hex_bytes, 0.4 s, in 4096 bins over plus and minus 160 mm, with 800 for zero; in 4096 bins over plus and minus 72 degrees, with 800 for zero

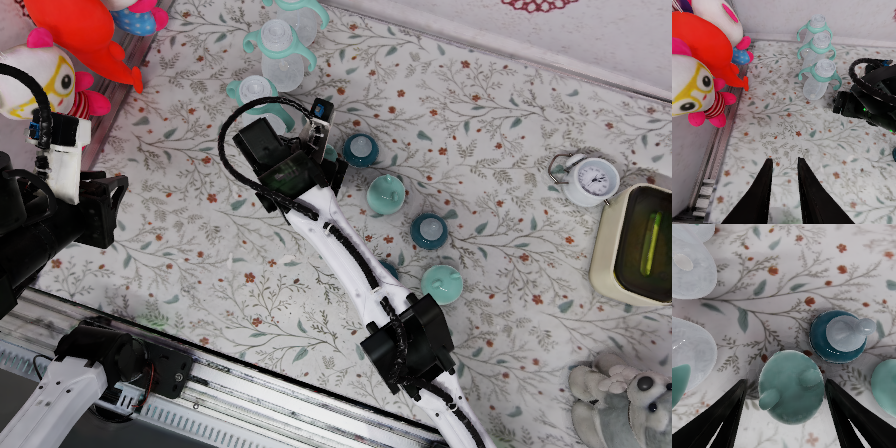R -29 728 290, 22 81 54, 92 0 -39, 82. L -284 525 178, 17 71 69, 97 0 -24, 27. Camera 762, 1 97 23, 100 -1 0

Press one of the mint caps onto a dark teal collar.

8088027FD801807801911800800800800800800B2E
